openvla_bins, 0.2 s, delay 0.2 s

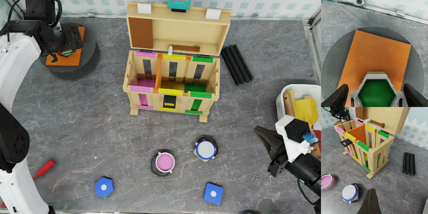R 235 59 529, -54 -56 62, 80 -57 18, 0. L -315 -209 740, -12 -18 98, 97 -24 8, 82. Camera 729, -1 -33 -94

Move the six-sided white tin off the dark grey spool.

128 128 128 128 128 128 0 128 128 128 128 128 128 183
